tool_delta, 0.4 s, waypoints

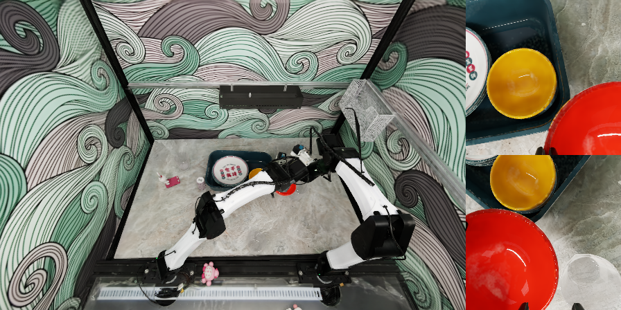R 281 679 457, -37 88 29, 80 15 58, 30. L 173 702 453, 4 79 61, 97 13 -23, 5. Camera 884, 0 76 65, 100 0 0

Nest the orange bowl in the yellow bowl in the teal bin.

R501499499500500500501 L489496509509499505495
